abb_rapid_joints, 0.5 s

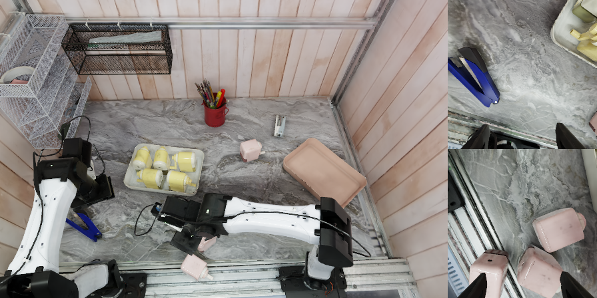R joints 75 99 84 -55 4 10, 112 75 145, 14 33 -93, 90 -43 -2, 72. L joints 5 68 65 -76 -2 -15, 217 330 168, 17 6 -98, 34 -94 0, 66. Camera -125 -12 932, 55 -3 -83, -4 -100 1
T_ROB_R: MoveAbsJ [75.3,98.8,83.7,-54.6,3.9,10.1], vmax, fine, tool0;
T_ROB_R: g_MoveTo 72.4;
T_ROB_L: MoveAbsJ [4.7,68.0,64.9,-76.1,-2.2,-14.6], vmax, fine, tool0;
T_ROB_L: g_MoveTo 65.7;

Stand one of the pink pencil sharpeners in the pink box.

T_ROB_R: MoveAbsJ [91.9,92.6,72.3,-53.6,11.6,33.2], vmax, fine, tool0;
T_ROB_R: g_MoveTo 73.3;
T_ROB_L: g_MoveTo 66.6;
